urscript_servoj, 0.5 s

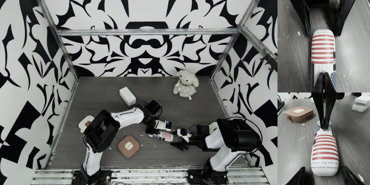R joints -2 100 10 33 -66 -53, 206 -156 17, 24 91 -35, 97 -26 -1, 63. L joints -46 114 78 -34 27 53, 233 -64 53, -15 -52 -84, -96 27 1, 0. Camera -122 67 885, 63 -1 -78, -1 -100 1
servoj([-0.0285, 1.7408, 0.1714, 0.5832, -1.1441, -0.9225]) # right
rq_move(74) # right
servoj([-0.8110, 1.9876, 1.3579, -0.5903, 0.4747, 0.9171]) # left
rq_move(255) # left

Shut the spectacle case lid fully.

servoj([-0.0285, 1.7408, 0.1714, 0.5854, -1.1441, -0.9182]) # right
rq_move(70) # right
servoj([-0.8131, 2.0064, 1.3670, -0.6096, 0.4393, 0.9172]) # left
